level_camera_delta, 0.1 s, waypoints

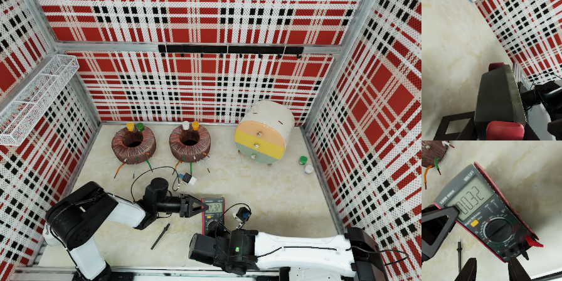R 31 735 253, -12 76 63, 75 49 -44, 30. L -16 773 352, 97 22 4, 20 -79 -57, 35. Camera 887, 1 76 66, 100 -1 0

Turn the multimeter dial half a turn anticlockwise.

R504497499500500497499 L505476500507503493465
